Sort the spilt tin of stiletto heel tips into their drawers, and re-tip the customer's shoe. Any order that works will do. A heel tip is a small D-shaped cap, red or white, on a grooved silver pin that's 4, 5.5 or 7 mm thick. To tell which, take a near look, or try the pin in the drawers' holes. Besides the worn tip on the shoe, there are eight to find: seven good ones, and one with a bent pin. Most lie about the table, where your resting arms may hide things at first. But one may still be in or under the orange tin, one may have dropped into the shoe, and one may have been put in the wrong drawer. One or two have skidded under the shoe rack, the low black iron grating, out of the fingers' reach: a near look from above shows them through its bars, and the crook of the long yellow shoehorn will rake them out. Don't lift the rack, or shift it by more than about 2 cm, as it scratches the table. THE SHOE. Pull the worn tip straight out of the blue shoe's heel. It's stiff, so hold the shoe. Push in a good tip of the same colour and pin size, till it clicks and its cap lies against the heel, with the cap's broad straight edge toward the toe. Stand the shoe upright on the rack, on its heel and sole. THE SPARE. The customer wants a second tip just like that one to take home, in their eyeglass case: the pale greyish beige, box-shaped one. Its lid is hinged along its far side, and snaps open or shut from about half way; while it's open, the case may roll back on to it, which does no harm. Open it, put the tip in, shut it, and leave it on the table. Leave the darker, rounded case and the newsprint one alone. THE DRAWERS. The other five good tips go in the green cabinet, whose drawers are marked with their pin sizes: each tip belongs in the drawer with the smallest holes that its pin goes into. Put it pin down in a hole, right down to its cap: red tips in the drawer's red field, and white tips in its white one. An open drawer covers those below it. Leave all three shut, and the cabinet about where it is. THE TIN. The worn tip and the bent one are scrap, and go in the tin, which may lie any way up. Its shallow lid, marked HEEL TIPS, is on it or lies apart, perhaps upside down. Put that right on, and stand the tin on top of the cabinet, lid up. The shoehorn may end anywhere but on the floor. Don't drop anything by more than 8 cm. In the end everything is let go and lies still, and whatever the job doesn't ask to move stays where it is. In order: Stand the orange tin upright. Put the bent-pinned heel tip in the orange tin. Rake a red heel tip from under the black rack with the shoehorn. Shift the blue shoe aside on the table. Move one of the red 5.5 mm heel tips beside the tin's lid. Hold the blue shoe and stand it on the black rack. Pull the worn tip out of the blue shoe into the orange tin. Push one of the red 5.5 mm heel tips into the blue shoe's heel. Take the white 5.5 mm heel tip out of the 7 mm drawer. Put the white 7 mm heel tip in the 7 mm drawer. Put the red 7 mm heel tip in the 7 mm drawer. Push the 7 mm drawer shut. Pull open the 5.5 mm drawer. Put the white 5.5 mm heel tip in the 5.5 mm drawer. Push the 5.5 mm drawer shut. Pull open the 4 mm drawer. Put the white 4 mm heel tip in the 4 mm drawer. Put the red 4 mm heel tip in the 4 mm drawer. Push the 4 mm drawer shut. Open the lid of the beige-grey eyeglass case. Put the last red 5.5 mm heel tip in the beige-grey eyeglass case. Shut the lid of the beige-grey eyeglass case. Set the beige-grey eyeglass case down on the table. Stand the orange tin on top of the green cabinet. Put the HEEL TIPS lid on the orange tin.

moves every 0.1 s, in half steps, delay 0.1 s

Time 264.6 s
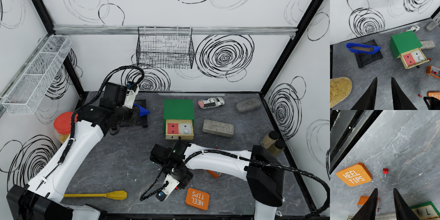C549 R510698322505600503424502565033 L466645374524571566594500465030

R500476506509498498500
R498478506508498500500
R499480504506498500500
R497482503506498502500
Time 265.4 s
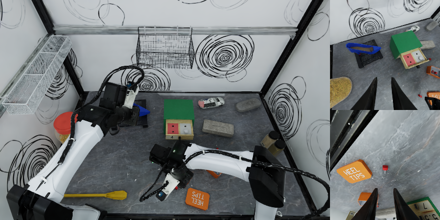C549 R511696323506600506423500564033 L466645374524571566594500465030

hold
hold
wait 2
R504512507516508488500
R508520515531516478500
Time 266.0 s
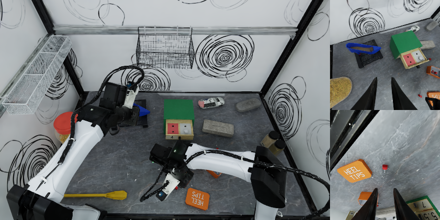C549 R511695323506600507424500565033 L466645374524571566594500465030

R504532509538516471500
R501544504534514468500
R496558501527512472500
R492562498521508477500
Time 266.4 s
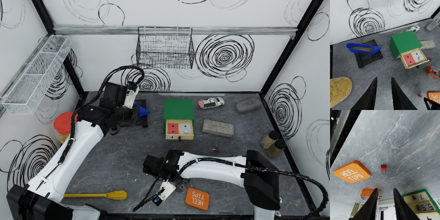C549 R509699322518596523426497568033 L466645374524571566594500465030

R492562498513506485500
R488562497506502493500
R490558499
R497554497501500496500
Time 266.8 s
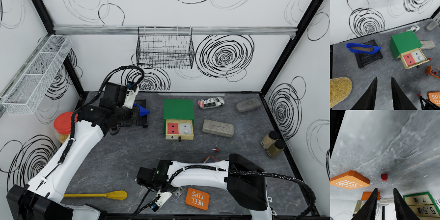C549 R508705321522594527427498569033 L466645374524571566594500465030

R506552493500500492500
R512550493500500487500
R514542496500500487500
R515536498499500489500
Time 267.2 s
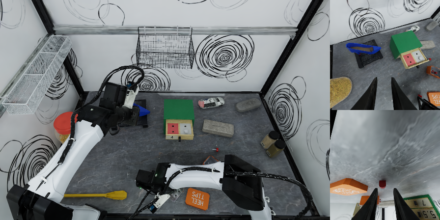C549 R506709320522594527427497569033 L466645374524571566594500465030

R513530500498500491500
R513528500500500492500
R515528498500500492500
R515528498498500491500
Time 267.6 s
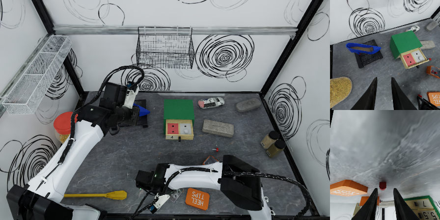C549 R506709320522594527427497569033 L466645374524571566594500465030

R513524498498500491500
R506516500
R504506501
hold
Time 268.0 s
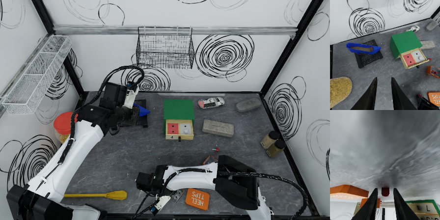C549 R508713320526593527427501569033 L466645374524571566594500465030

hold
hold
R500498500500500500467
R500498500500500500467
R500498500500500500486
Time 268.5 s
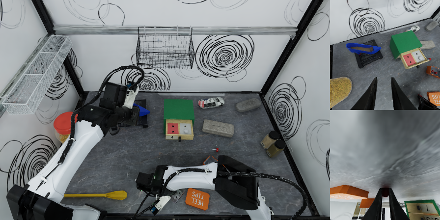C549 R508713320526593527427501569015 L466645374524571566594500465030

R500498500500500500487
R500498500500500500487
R500498500500500500487
R510472501501504498490
R518444501504508495490
R508408523517526511490
R491378545532544532490
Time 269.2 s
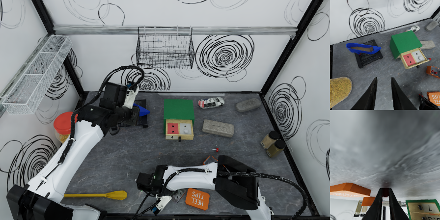C549 R510711320529592526429503570014 L466645374524571566594500465030

R477360572548566558490
R473360592556582573490
R476374601556590579490
R474386603557590583490
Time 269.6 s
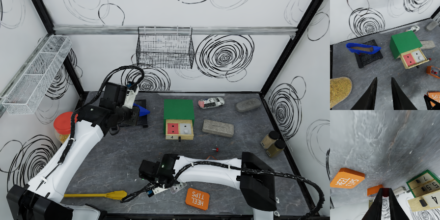C549 R508692330516590540461468586014 L466645374524571566594500465030

R472392602554590587490
R474394603555588591490
R476396601553588597490
R478396602552586599490
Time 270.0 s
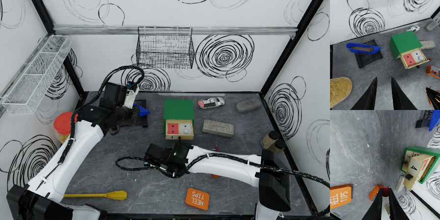C549 R507682342507583555507445583014 L466645374524571566594500465030

R481400601551586603490
R483402599551584604490
R488410597549580604490
R489410593549576604490
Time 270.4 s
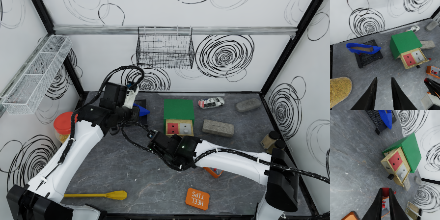C549 R506672357500570572565445553014 L466645374524571566594500465030

R491416587548568600490
R492420583547562597490
R493432575542554590490
R494440571540550585490
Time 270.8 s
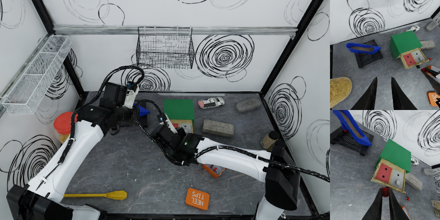C549 R506667366500558582591466524014 L466645374524571566594500465030

R492460562537542573490
R492482556533536564490
R493512544524526545490
R496526534518518530490
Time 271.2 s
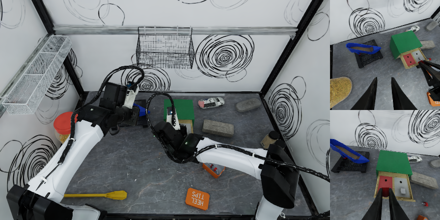C549 R506666373500547588600492504014 L466645374524571566594500465030

R498524527513512520490
R500520521513508514490
R501512517511506512490
R504510516508506509490
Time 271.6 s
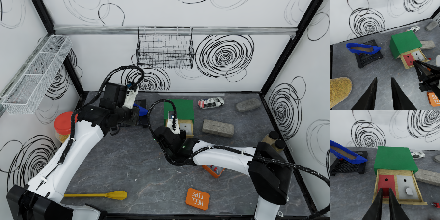C549 R506674375502546589600496500014 L466645374524571566594500465030

R502498515508506509490
R499488516510506509490
R499484516510506509490
R500484515510506509490
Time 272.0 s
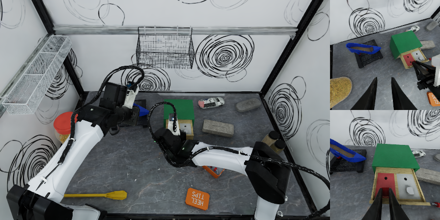C549 R507676375503546589600495500014 L466645374524571566594500465030

R500486515510506509490
R500486515510506509490
R500488513508504509490
R500490508507504506490
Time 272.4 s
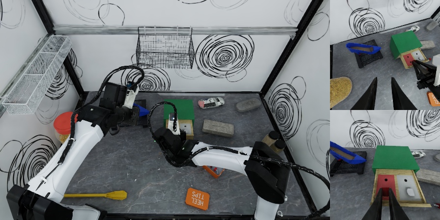C549 R507675376503544590600497498014 L466645374524571566594500465030

R499494504
R498496501
hold
hold
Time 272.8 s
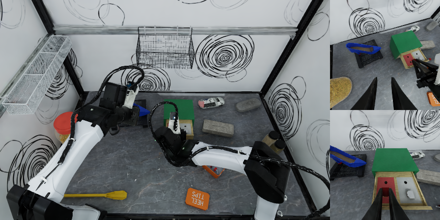C549 R507674377503542591600500496014 L466645374524571566594500465030

hold
R498504499
R498508499499498502490
R500512500
R502516499
R502512499
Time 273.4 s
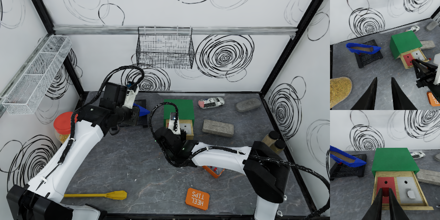C549 R507675377503542591600500496014 L466645374524571566594500465030

R500508500
R498504501
R498506501
R498508501
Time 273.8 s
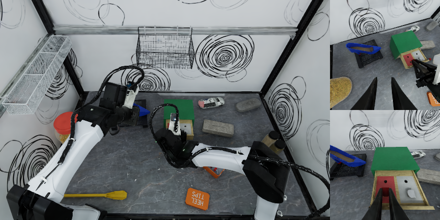C549 R507676377503542591600500496014 L466645374524571566594500465030

R499510502
R500510500
R500510500
R500516500
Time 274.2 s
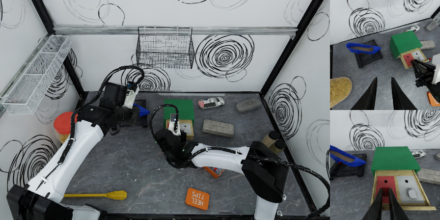C549 R507677377503541591600501496014 L466645374524571566594500465030

R500520500
R500518500
R500514500
R498508499
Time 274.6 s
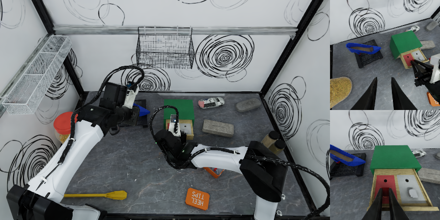C549 R507678377503541591600500496014 L466645374524571566594500465030

R498506499
R498506499
R498506499
R498506499
R498504499
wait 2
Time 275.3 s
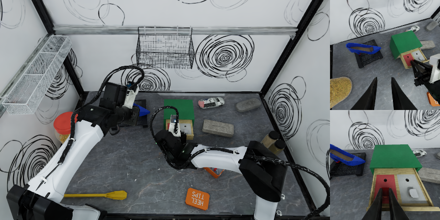C549 R507679377503542591600501496014 L466645374524571566594500465030

hold
hold
hold
R498500499498500499514
R499500498498500499514
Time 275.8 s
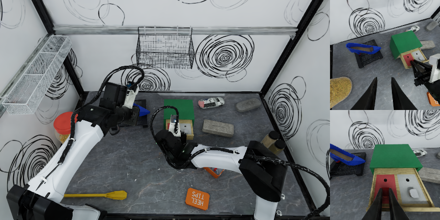C549 R507679377503542591600501497015 L466645374524571566594500465030

R498500499498500499511
R500498500
hold
hold
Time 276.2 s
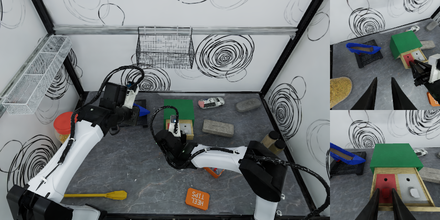C549 R507680377502543590600500497027 L466645374524571566594500465030

R506482487497502495500
R512466474496504493500
R513438462503506497500
R514410452513508506500
R518420430525506516500
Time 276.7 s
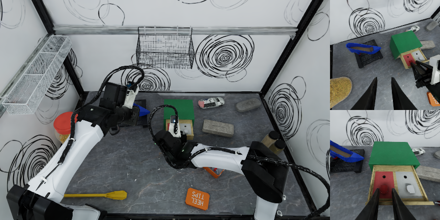C549 R508678374504545589600497497027 L466645374524571566594500465030

R527444416531506522500
R534504427525504514500
R527542452520502510500
R527550487513504504500
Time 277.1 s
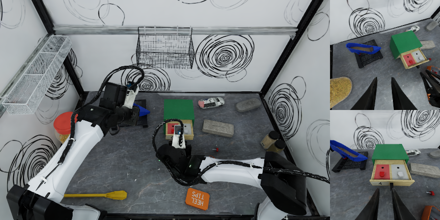C549 R510676361501538592600501499027 L466645374524571566594500465030

R527548506507506498500
R517524513507506498500
R514506510506504500500
R510492507508504502500
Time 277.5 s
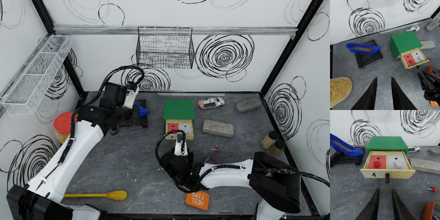C549 R513685360502537593600499498027 L466645374524571566594500465030

R509490505506504502500
R510490503506504500500
R510492503504504499500
R510492503
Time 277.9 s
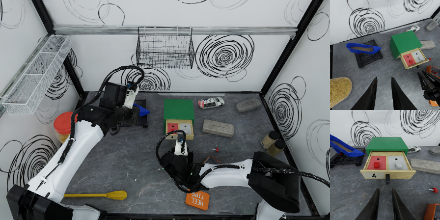C549 R513684360502536593600500498027 L466645374524571566594500465030

R508494502
R506494500
R502494499
R501496498
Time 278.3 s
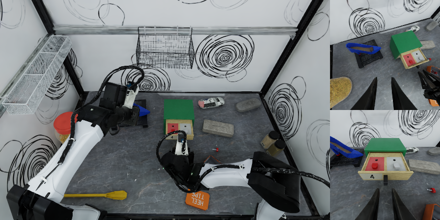C549 R514684361503535594600499497027 L466645374524571566594500465030

R500494500
R498496499
R498496499
R498496499
R498496499
R498496499
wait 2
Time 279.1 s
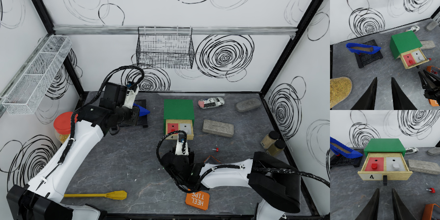C549 R514684361504535594600499496027 L466645374524571566594500465030

hold
hold
R491502522501494502500
R483502545503488503500
R485510566502488501500
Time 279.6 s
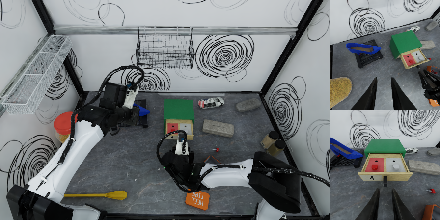C549 R514682363503534594600501497027 L466645374524571566594500465030

R487522573499488498500
R485528581495488494500
R480518588496490499500
R480508588499492502500
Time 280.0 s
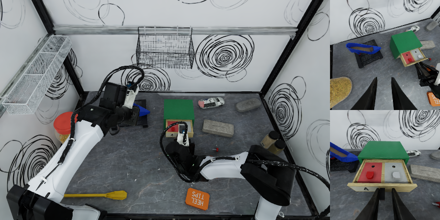C549 R516685373503534594600498498027 L466645374524571566594500465030

R484508583499494502500
R485510566499494502500
R486510556
R486508546499496502500
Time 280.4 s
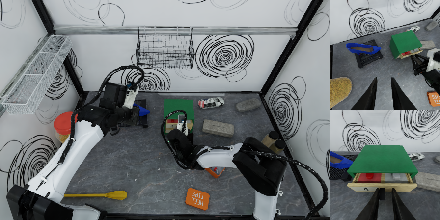C549 R516685385503535594600498497027 L466645374524571566594500465030

R488508542
R488510532
R487510521
R487512515
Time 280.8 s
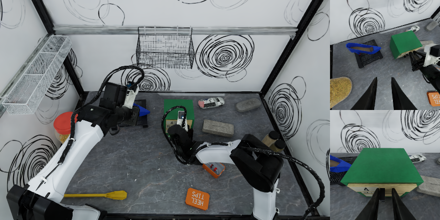C549 R517685389504535594600499497027 L466645374524571566594500465030

R488512513
R488512513
R488512513
R489510509
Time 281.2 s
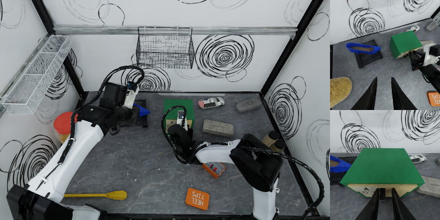C549 R516685390503535594600499497027 L466645374524571566594500465030

R492508506
R493504504
R493504504
R494504505
R494504505
R494504505
R495504503
R495504503
R494504505
R494504505
R494504505
R494504505
R500506473498500499500
R502508442497502497500
R516514409485496479540
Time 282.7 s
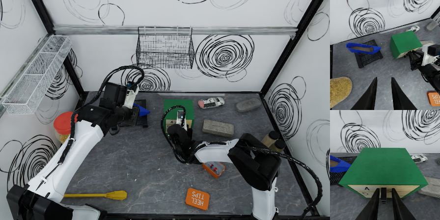C549 R516686390503535594600498497027 L466645374524571566594500465030

R532514382474490459540
R574490390458478431540
R610480409444470408528
R628482433435462402518
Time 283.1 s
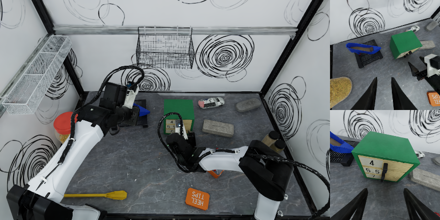C549 R518687376502546589598480508081 L466645374524571566594500465030

R630496448426456403505
R618500460421450414500
R610500459418444424500
R605498462417438436500
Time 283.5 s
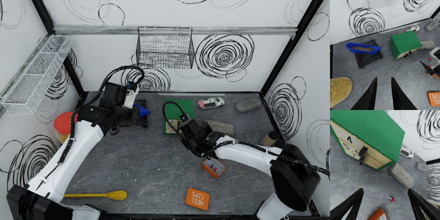C549 R535682375511569572580451535092 L466645374524571566594500465030

R603496461414434446500
R599500469412432460500
R596514470407430469500
R593532475408432481500
